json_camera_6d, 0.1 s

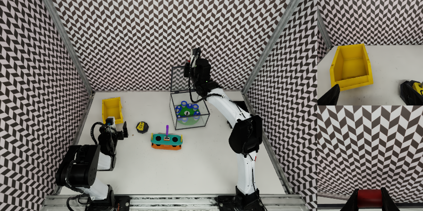R 169 -232 874, -13 -69 72, 99 -11 7, 30. L -234 102 898, 2 -66 75, 100 0 -2, 94. Camera 886, -1 -63 -77
{"right": {"position": [0.169, -0.232, 0.874], "rotation": [-0.035, -0.718, -0.695, 0.992, -0.112, 0.066], "gripper": 0.030}, "left": {"position": [-0.234, 0.102, 0.898], "rotation": [-0.014, -0.747, -0.664, 1.000, 0.000, -0.020], "gripper": 0.094}}

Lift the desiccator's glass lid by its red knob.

{"right": {"position": [0.167, -0.233, 0.874], "rotation": [-0.030, -0.719, -0.694, 0.990, -0.115, 0.076], "gripper": 0.024}, "left": {"position": [-0.234, 0.101, 0.898], "rotation": [-0.014, -0.747, -0.665, 1.000, 0.000, -0.020], "gripper": 0.094}}
